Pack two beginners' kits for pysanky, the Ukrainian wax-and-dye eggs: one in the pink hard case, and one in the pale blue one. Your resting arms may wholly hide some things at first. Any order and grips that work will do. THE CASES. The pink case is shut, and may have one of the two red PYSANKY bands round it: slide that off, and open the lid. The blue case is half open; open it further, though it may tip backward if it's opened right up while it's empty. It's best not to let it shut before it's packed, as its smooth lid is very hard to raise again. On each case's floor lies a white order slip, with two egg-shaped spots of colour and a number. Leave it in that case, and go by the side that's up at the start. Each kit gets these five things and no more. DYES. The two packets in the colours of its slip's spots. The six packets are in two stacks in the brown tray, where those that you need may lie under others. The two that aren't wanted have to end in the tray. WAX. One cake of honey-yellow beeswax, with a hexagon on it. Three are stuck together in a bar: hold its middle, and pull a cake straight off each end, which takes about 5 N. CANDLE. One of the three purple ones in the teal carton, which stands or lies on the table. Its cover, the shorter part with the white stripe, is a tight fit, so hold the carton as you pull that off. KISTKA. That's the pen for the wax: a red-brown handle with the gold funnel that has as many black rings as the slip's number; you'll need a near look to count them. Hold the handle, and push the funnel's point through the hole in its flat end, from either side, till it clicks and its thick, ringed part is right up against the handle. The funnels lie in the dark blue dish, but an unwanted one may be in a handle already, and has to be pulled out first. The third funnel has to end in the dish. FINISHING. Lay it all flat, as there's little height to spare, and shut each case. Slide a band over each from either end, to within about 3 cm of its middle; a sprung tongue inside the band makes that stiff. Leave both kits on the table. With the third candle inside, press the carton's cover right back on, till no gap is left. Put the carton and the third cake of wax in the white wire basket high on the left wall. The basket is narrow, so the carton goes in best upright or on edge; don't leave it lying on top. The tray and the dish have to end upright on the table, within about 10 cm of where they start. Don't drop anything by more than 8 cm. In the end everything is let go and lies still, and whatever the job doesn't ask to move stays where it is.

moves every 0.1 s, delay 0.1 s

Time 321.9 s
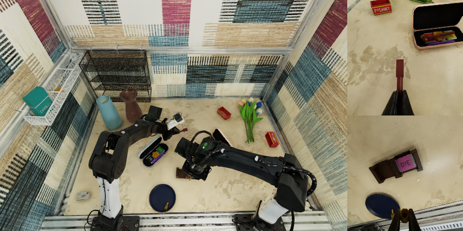C551 R520694320489599505588512454012 L506697379575562523527503404007

R492494510501492508490 L494476459503517496493
R490491515501489511490 L493476455503518496493
R490491513501490511490 L494480460502515496493
R489487521502488515490 L494479460502516496493
R487483527502486518490 L494479459502516496493
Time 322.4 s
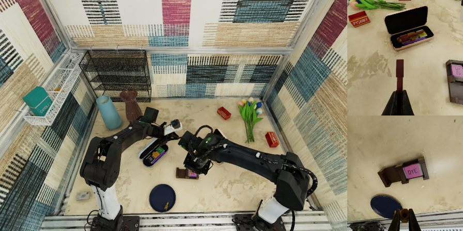C551 R520694326482598505589518459012 L504691366580559510508507401007

R486479534503484522490 L493480458501516496493
R485476539504483523490 L493479459501515496493
R481473540506481525490 L494481465500512496493
R478471540506480526490 L495484470500510496493
R478472540506480526490 L496487476499507497493
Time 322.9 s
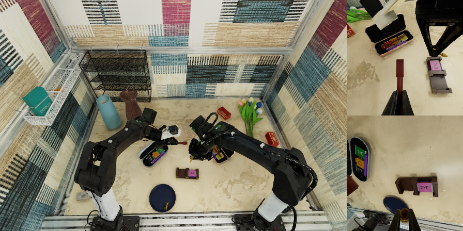C551 R521691340462593503588537469012 L503686356582557498491510401007

R479472540506480526490 L496488481499505497493
R480472539507481525490 L496489485499503497493
R481472536507482524490 L497490487499502497493
R483475523506485519490 L497490489499502497493
R483477520506487518490 L497490490498501497493
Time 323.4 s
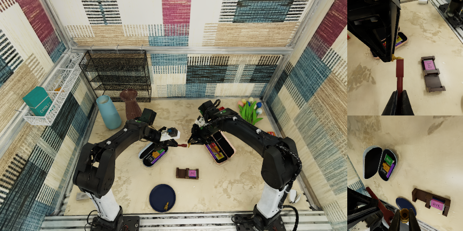C551 R518686357442581499580557483012 L503685353582556495486511402007

R484478517506489516490 L497491490498501498493
R486479519505491515490 L497490491498500498493
R489481515505493512490 L498492492
R489483506504494511490 L499495495
R488484498504494511490 L499499497
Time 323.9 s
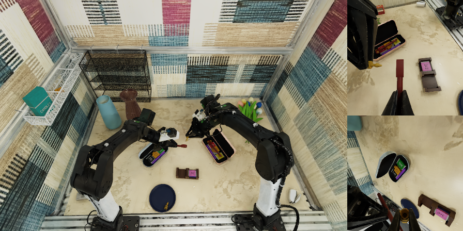C551 R516684364433574497574566491012 L502682350583555494485511402007

R487485493504494510490
R489488491504495508490
R490486488504495507490
R489481488504495508490
R489477490505495508490
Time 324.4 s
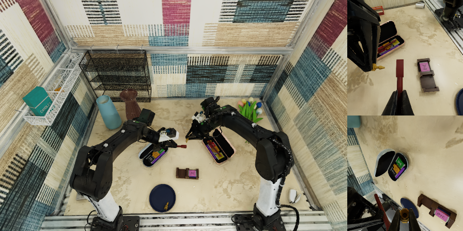C551 R516687362432573495573568490012 L502682350584555493485510402007

R490475490506496508490
R490475490506496508490
R491476491505496508490
R490476494505497507490
R491477496505497507490
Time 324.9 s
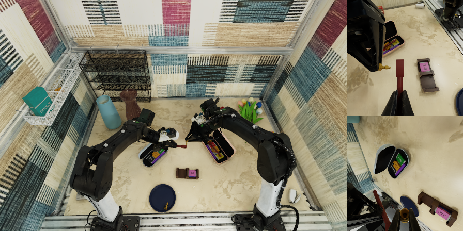C551 R515686360431573494573568492012 L502682350584555493485510402007

R491478496505497507490
R492478496505497507490
R492478496505497507490
R493480497504498507490
R494486498503498505490
R497495499
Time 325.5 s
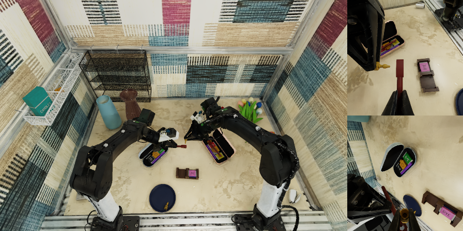C551 R514681359428569496569572496012 L502682350584555493486510402007

hold
R500503500
R500503500
R500503500
R501503500
R500503500
R500503501
R500502501
R500502501
R500502501
R500502501
R500502501
R500502501
R500502501
R500502501
R500502501
R501502500
R502503499499500499490
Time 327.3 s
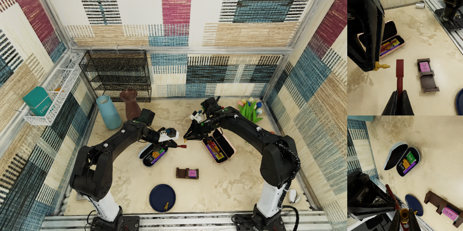C551 R513680359427568496568573497012 L502682350584555494486510402007

R502503497
R503504496
R502504493498500499490
R502504492
R501501492
R501499492500499499490
R500497495
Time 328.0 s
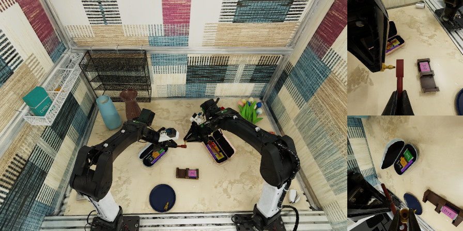C551 R513683357428569493569572495012 L502682350584555494486510402007

R501495497
R502495497
R502495497
R501495497
R501495497
R501495497
R502495497
R501495497
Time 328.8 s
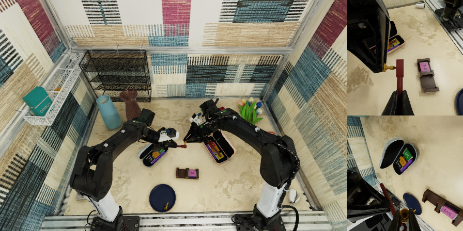C551 R513683357428569494570572496012 L502682350584555494486510402007

R501496497
R500499498
hold
hold
hold
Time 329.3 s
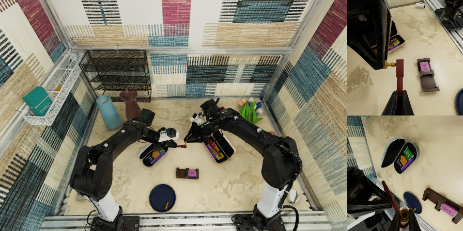C551 R513681356428569494570572497012 L502682350583555494486510402007

hold
R499501499
R499501497
R498502494499499501490
R498502491499498500490
R499501492
R499502491
R499502490498499499490
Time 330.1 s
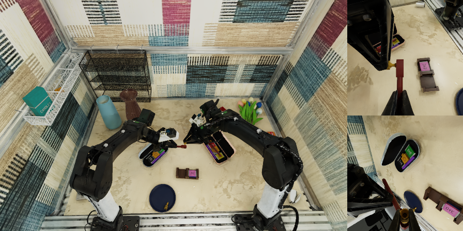C551 R513682354427568493569573497012 L502683350583555494486510402007

R499502488
R499502488498498498490 L501498501
R499503488498498498490 L501498501
R499502492 L501498501
R500502494 L501498501
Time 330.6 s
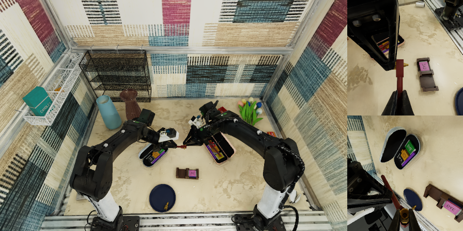C551 R512682352428569491569572498012 L502683350583555493486510401007

R500502494 L501498501
R500502494 L501499501
R500502494 L501498501
R500502494 L501498501
R500502494 L501498501
R500502494 L501498502
R500502495 L501499502
R500502495 L501498502
R500501496 L501498503
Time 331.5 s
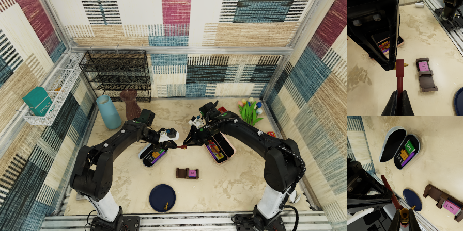C551 R512682351428569492569572499012 L502683349583555493486509401007

R499501497 L501499503
R499501497 L501499503
R499501497 L501498502
R499501497 L501498502
R499501497 L501498502
R500501499 L501498502
R500500500500500500490 L501499502
R500500500500500500514 L500498502
R500500500500500500514 L500498502
R500501499500500500512 L500499502
R501500499499500500500
R506498501
R511495507501501499500 L498502496497500501493
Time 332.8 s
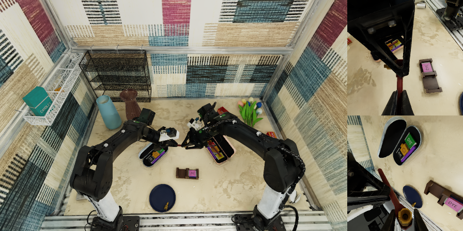C551 R511683348429569487570572499025 L503682351584554495486513402007

R517489511502502499500 L498503495496500501493
R522483515503503499500 L498503495496500501493
R523479518504504500500 L498503495496500501493
R522477522506505500500 L497504495496500501493
R517479523508505501500 L497505495496500501493
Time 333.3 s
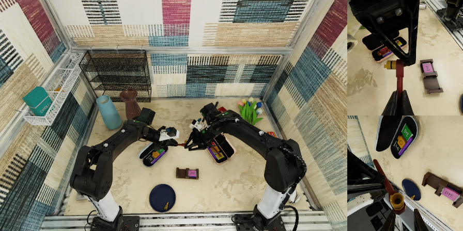C551 R515681346430569482571570496026 L503681351584554495486513402007

R513481523509504501500 L498505495497500501493
R512488523511504499500 L498505502501496502493
R512492525512504496500 L497506509504492503493
R516499529515504492500 L493510510507487506493
R521503533517505488500 L488509510511482508493
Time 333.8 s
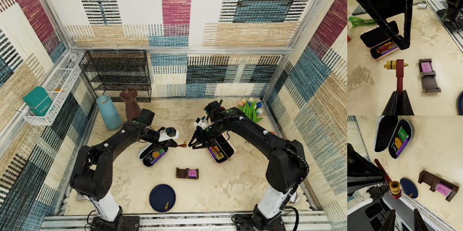C551 R520680347432572484573568497026 L502683351584555496489510401007

R526508536519505485500 L485506509514479509493
R530512539520505482500 L484503511516477509493
R532514540521505480500 L484504514517475509493
R534517540521505479500 L484506514516475509493
R535519540520506478500 L483505516516474509493
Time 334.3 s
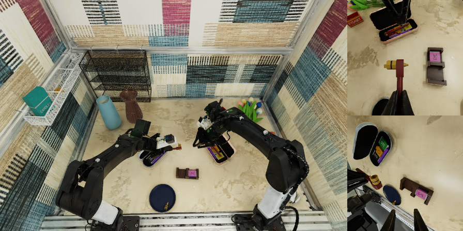C551 R527685351448585493585553505026 L496689349575563519509518402007

R536521540520506478500 L482503517517473509493
R536521541520506478500 L481502517518473508493
R535521542521506478500 L480501517518472508493
R533520541520505479500 L479499518519472508493
R531520539519505480500 L479497518519471507493
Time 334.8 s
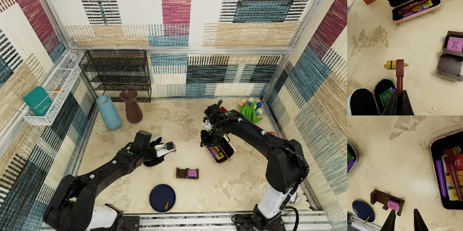C551 R538694356472596506596528510026 L490696349559568544530532410007

R528517537518505482500 L478496517520471507493
R525517534516505484500 L477495517520471506493
R521514532514505486500 L477492517521471505493
R518512530513504489500 L478490517521471504493
R514510528511504491500 L482491517521473503493
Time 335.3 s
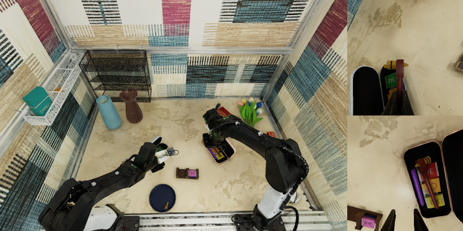C551 R545701359490598517599508513026 L484702349536567565545548425007

R512509525509504493500 L485495516520475502493
R509506524508504495500 L486503517516480501493
R508505523507504497500 L487505517513484500493
R507504522507504497500 L490501517512487499493
R507504521506505498500 L494493515512490498493
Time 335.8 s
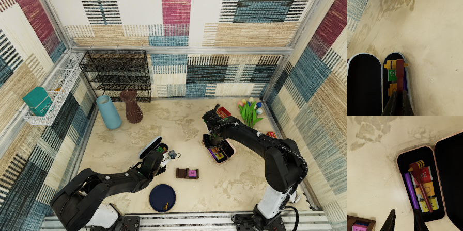C551 R547702361494598520599503514026 L481709351519562576552559438007

R507504521506505498500 L494492513511492497493
R507504521506505498500 L494492511509493497493
R506503519506504498500 L493496510507494498493
R504500515505504499500 L493497509507494499493
R503498510504503500500 L492497509507494499493
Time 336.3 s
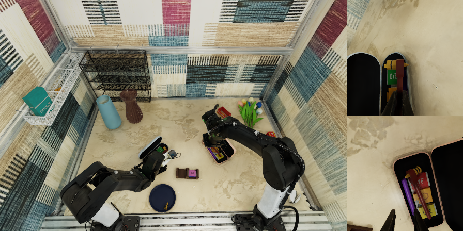C551 R548704364497597523599500512026 L481712353517560578554561442007

R501497505 L493497509506494499493
R500498502 L492500507505495500493
L491499506504495500493
L491499504504495501493
L490499502503495501493
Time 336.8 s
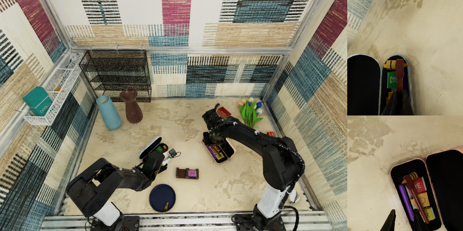C551 R548704366498597526599500510026 L481712355517558580556561444007

L490498502503495502493
L490498502503495502493
L490499502503495502493
L491499502503495502493
L492499501503496501493
L495499501502497501493
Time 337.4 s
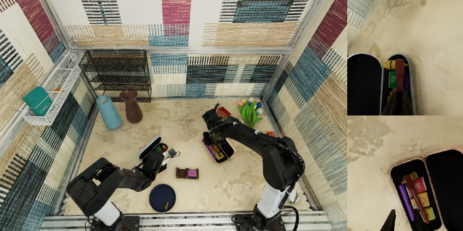C551 R548704366498597526600500510026 L480712355514557581556562446007

L499497501
L503495503
L504495502
L505495502
L504496502
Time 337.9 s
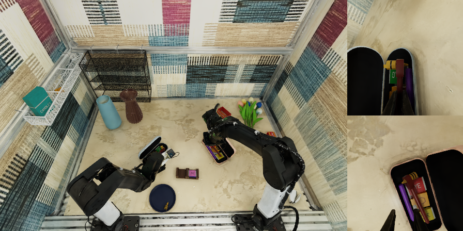C551 R548704366498597526600500510026 L478713355511557582557564448007

L504497501
L503497501
L503498501
L502498501
L502498501
L502498501
L502498501
L502498501
hold
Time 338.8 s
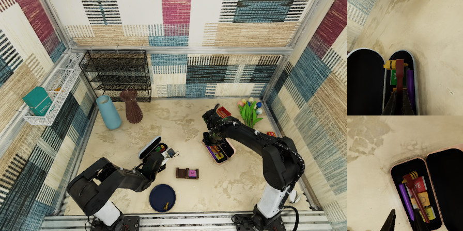C551 R548704366498597525599500510026 L478712356512556582557564448007

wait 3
L500500502
L500500504
L500500505
L499501505499499500493
L497503503499499501514
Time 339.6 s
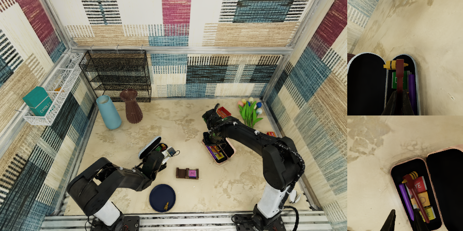C551 R548704366498597525599500510026 L479711357513555583558563449007

L497505501499499501509
L495509498497499502507
L494510497496499503500
R499498505502501500500 L492510492495498504500
R499496511504503500500 L490509488493498505500
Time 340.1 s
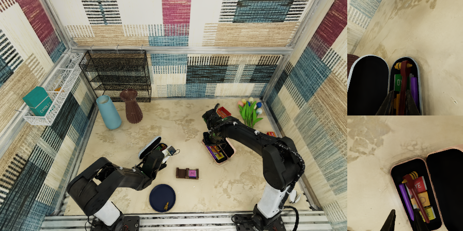C551 R548703366497597525599500510026 L480710357513555583559563449017

R498493521508506499500 L492499481493499505500
R498491530511509499500 L494487477494500504500
R497490540514512498500 L496480478494501503500
R497493546515514498500 L494480480493501503500
R499501537512512497500 L492492485492500504500
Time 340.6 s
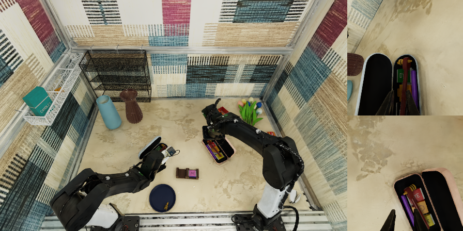C551 R547697375498593537600501503026 L480703353514557581559561447017

R500500536512513496500 L490492488489500503500
R500497539512514496500 L489490490487500502500
R498497533510512497500 L491492492489501502500
R498488532512512496540 L488486496488500499500
R500481530512514495540 L486487497484501499500
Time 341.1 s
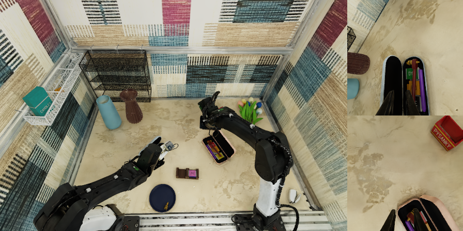C551 R546692388506586550599500488035 L478693352515560578560557444017

R504473531514516494540 L483480502481500496500
R511471528515518494528 L483474504481501492500
R521484522513520492518 L481482504478501491500
R526495522511522490504 L480493503475501490500
R528506523511523490500 L481508504472502490500
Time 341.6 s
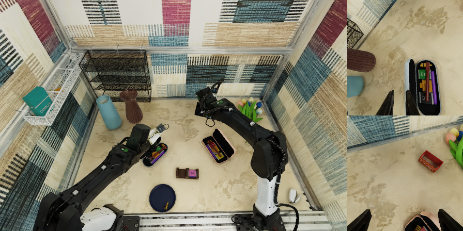C551 R548677399519574565596501471092 L471678360519568570569542441017

R530511524511524489500 L483518504471503490500
R532512524512524490500 L481526506473503490500
R532509527514524491500 L481528509476503490500
R532510529516524491500 L483532507480503492500
R531512530517524491500 L486534504483503493500
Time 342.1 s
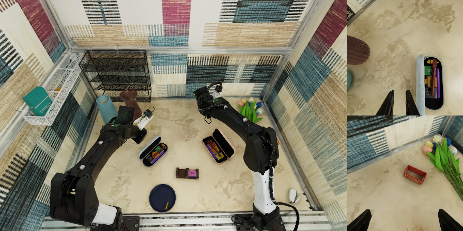C551 R557677407542563566585498448092 L460681370526581552576516438017

R529522530516523492500 L491531500486504494500
R528530529515521492500 L492526499488504495500
R522526521511516494500 L496517498492504497500
R519531517509513494500 L499513496494504498500
R516531515508511495500 L501511495494504498500
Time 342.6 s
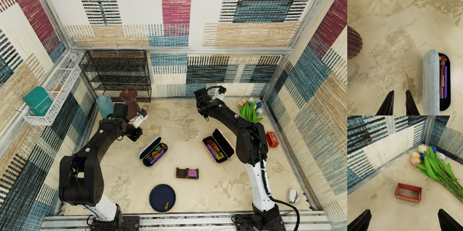C551 R567685417560550562572500430092 L455689373530585542578504437017

R514529514508510495500 L500511495494503499500
R512532512506508495500 L499511494494502499500
R511530509504507496500 L500510492495503499500
R510527508504507496500 L500509492495503499500
R509524506503506496500 L500509492495503499500
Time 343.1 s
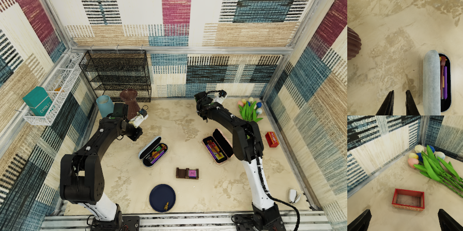C551 R571693421566545560566503425092 L455690374531585542577503437017

R508523505503505496500 L500509492495502500500
R508521504502505496500 L500508493495502500500
R507521503502505496500 L501506495496502500500
R507524502501505496500 L500503497
R507523502500504496500
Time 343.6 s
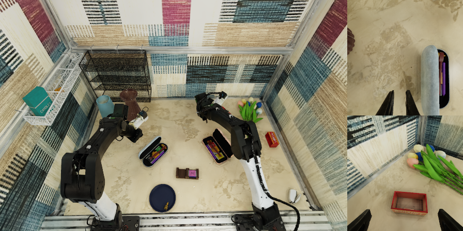C551 R572696422568543559564504423092 L455692372532587537576500435017

R507521502500504496500
R507520502501504496500
R506517502501504496500
R505517500501503496500
R504516500500503497500
